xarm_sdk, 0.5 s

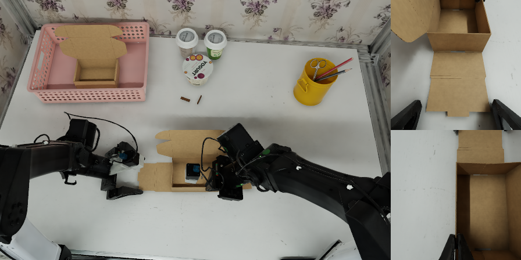R 206 -42 44, -1 52 -85, 100 0 -1, 1. L 249 147 14, 0 -79 -61, -100 -1 0, 87. Camera -24 -2 842, 44 0 -90, -1 -100 0
right.set_servo_cartesian([206.2, -42.1, 43.5, -179.1, -31.6, 89.7])
right.set_gripper_position(14)
left.set_servo_cartesian([248.7, 147.3, 14.0, 179.7, -52.3, -89.4])
left.set_gripper_position(845)

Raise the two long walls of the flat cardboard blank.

right.set_servo_cartesian([206.2, -41.9, 43.6, -179.0, -31.6, 89.6])
right.set_gripper_position(0)
left.set_servo_cartesian([246.6, 145.4, 11.3, 178.2, -52.3, -88.7])
left.set_gripper_position(846)
